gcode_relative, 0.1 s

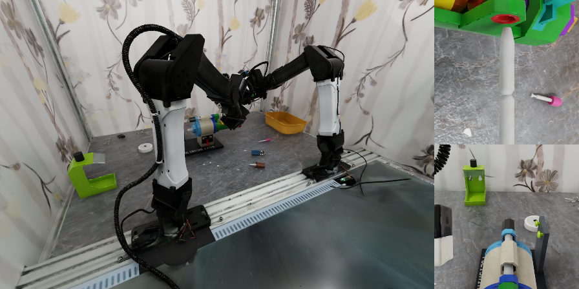R 395 -71 221, 0 99 -13, 100 0 2, 22. L 280 -58 139, 48 -53 -70, -2 -80 60, 13. Camera -328 326 430, 80 -37 -48, -42 -91 0

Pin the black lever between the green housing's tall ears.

T1 G91 G1 X0.0 Y-0.1 Z0.3 A0.0 B0.0 C0.0 S0.0
T2 G91 G1 X0.0 Y0.0 Z0.0 A0.0 B0.0 C0.0 S0.0
